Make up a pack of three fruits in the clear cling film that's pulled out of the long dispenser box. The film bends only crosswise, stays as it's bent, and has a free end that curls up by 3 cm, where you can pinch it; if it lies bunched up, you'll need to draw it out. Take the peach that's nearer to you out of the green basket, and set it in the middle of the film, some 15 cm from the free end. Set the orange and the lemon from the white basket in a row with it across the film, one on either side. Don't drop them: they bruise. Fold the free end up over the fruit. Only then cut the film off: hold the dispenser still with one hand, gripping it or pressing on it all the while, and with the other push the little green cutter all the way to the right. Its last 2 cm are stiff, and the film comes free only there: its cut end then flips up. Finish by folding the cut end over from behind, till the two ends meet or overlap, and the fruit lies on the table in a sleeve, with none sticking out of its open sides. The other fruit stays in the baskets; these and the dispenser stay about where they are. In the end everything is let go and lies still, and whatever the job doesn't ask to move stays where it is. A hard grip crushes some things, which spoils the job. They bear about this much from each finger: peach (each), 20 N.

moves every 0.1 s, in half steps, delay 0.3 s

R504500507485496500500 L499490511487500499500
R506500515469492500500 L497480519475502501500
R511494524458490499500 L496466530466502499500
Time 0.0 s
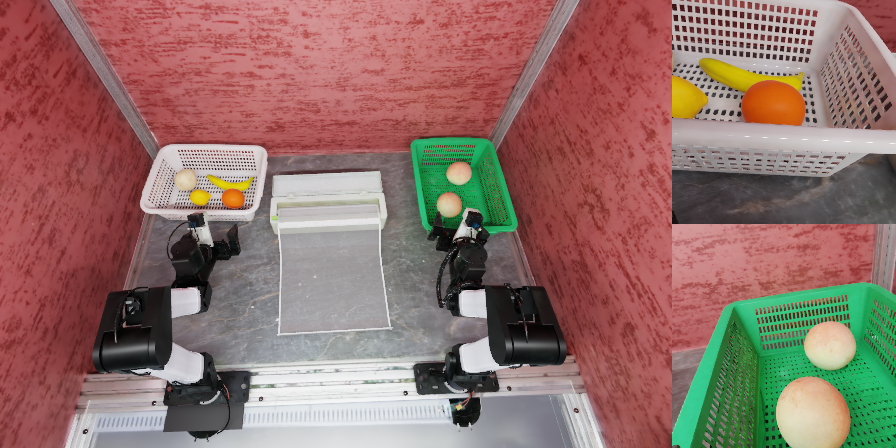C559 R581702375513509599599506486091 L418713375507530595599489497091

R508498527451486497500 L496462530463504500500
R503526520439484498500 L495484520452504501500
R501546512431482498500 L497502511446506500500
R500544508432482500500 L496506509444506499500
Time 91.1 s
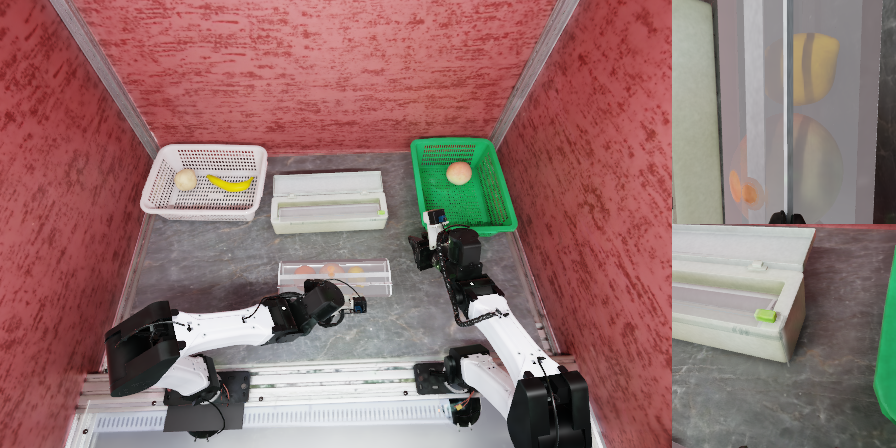C559 R552703359466550580594509534032 L497717332533566567501571429001

L498500501500498500515
hold
hold
hold
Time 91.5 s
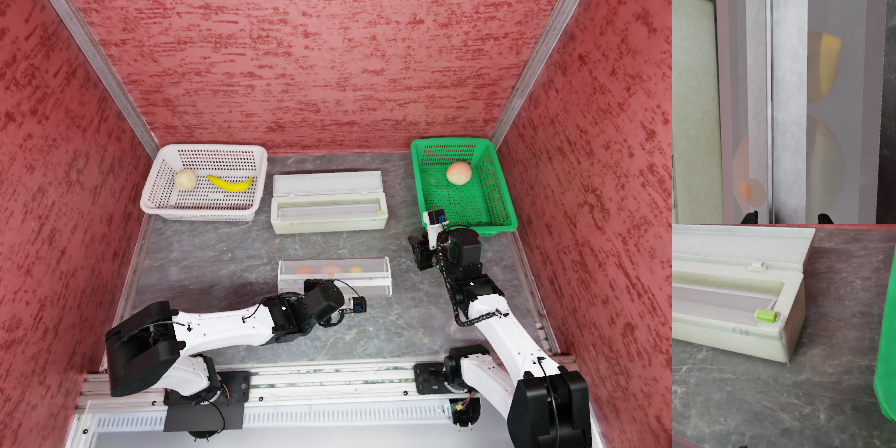C559 R552703359466550580594509534032 L496716332532566568501571430023

L494482485493502496500
L486462471486504494500
L467434464474508489500
L454416461467512484500
L443410468460516482500
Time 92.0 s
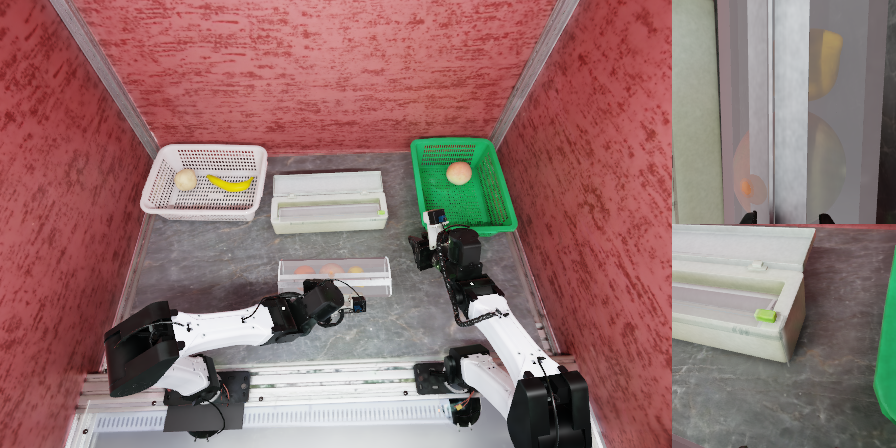C559 R552703359466550580594509534032 L495715331532567567502570429024

L431416476456516485500
L428428472453520488500
L430432464451526489500
L458460460461526494500
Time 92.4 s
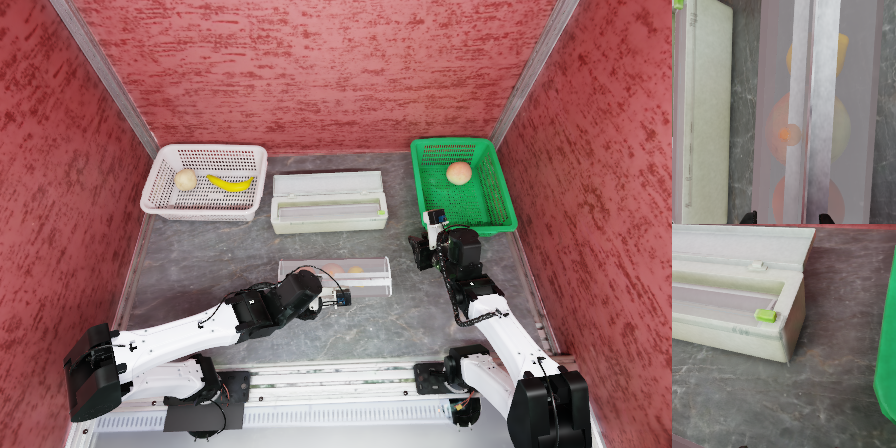C559 R552703359466550580594509534032 L486699330541570558510560421024

L484482457472524497500
L505502459482522501500
L508502469487518499500
L509494481493514498500
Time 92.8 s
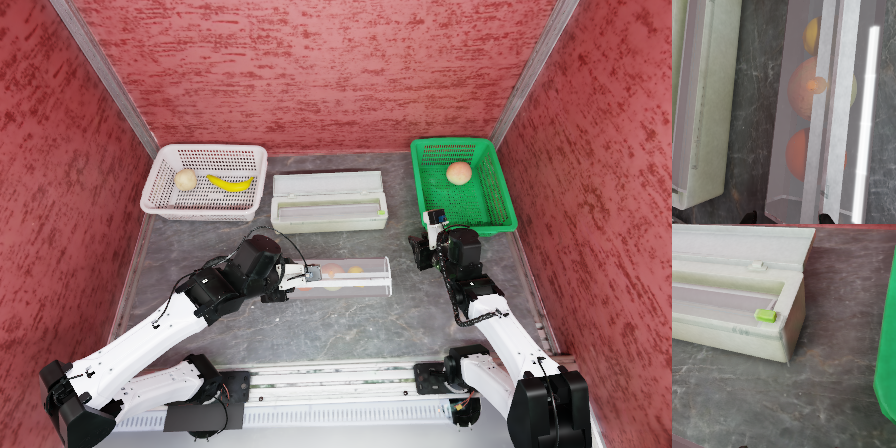C559 R552703359466550580594509534032 L476690329547576545511546412024

L509492487497512497500
L508490492499508496500
L508490498
L504492499
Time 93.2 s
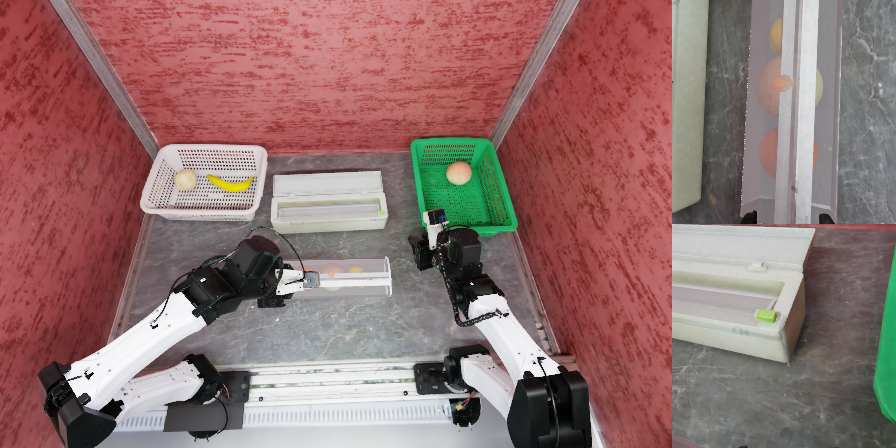C559 R552703359466550580594509534032 L476692326548579539506541409024

L502496501
hold
hold
hold
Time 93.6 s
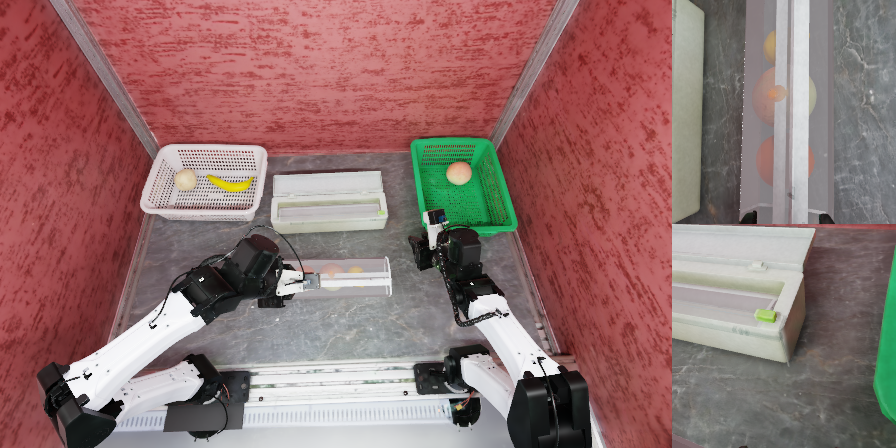C559 R552703359466550580594509534032 L477690325551578537503541409024

hold
hold
hold
hold
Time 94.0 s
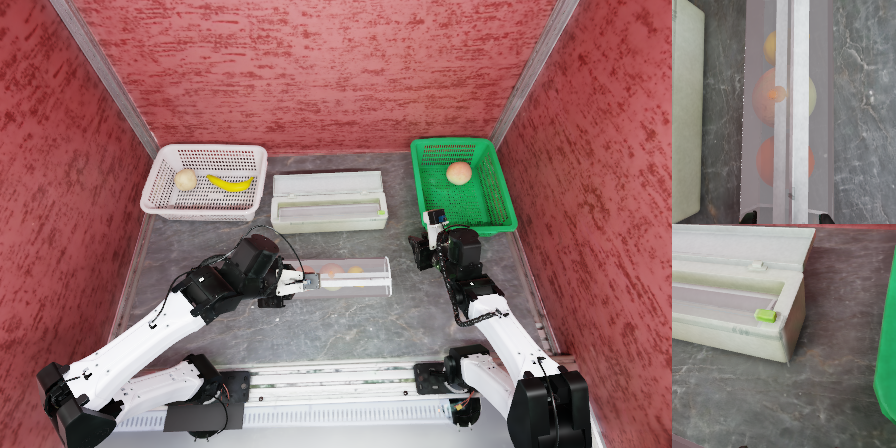C559 R552703359466550580594509534032 L477690325551578537503541409024

hold
hold
hold
hold
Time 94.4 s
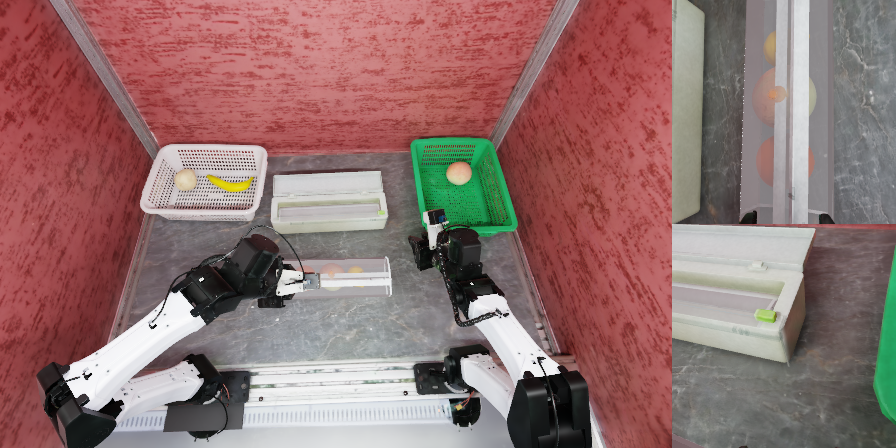C559 R552703359466550580594509534032 L477690325551578537503541409024

hold
hold
hold
hold
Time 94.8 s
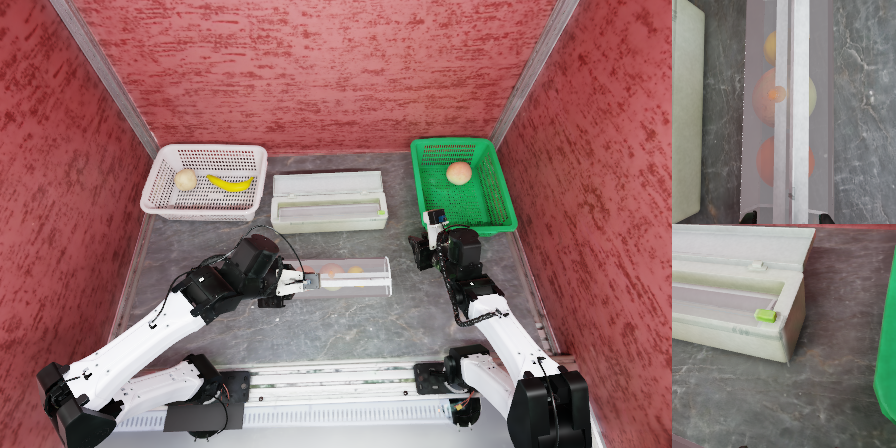C559 R552703359466550580594509534032 L477690325551578537503541409024

done
